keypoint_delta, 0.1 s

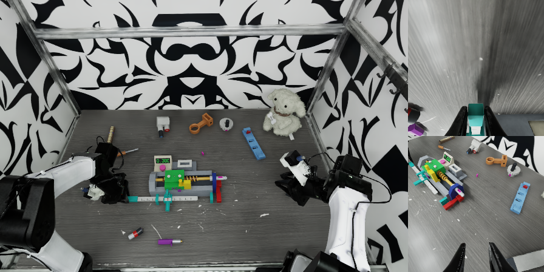R 240 665 376, -59 59 55, 68 -2 74, 27. L -285 823 394, 24 97 2, -2 -1 100, 17. Camera 861, 0 77 64, 100 0 0

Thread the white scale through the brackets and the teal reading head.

R500500500497500497503499503 L507502500498500484498500513
